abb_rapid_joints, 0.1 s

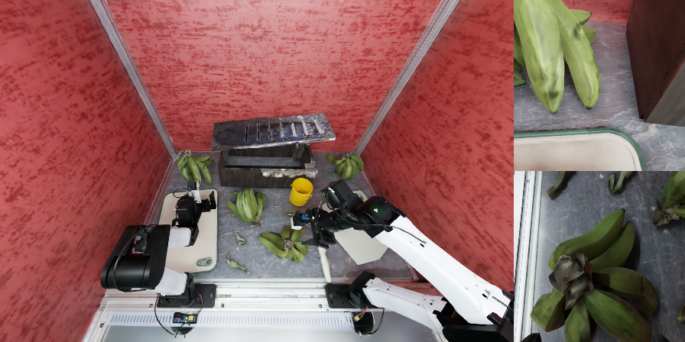R joints 34 66 65 -67 -27 -52, 160 -103 214, 3 56 -83, 100 2 5, 59. L joints 1 89 19 50 1 -5, 384 307 92, 93 -1 -36, 2 -100 7, 90. Camera -51 59 797, 63 -1 -77, 0 -100 1
T_ROB_R: MoveAbsJ [34.2,66.0,65.5,-66.8,-27.2,-52.2], vmax, fine, tool0;
T_ROB_R: g_MoveTo 59.3;
T_ROB_L: MoveAbsJ [1.4,89.5,19.4,49.6,1.5,-4.6], vmax, fine, tool0;
T_ROB_L: g_MoveTo 90.4;

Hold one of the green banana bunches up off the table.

T_ROB_R: MoveAbsJ [36.1,68.1,68.7,-71.4,-27.8,-54.4], vmax, fine, tool0;
T_ROB_R: g_MoveTo 58.6;
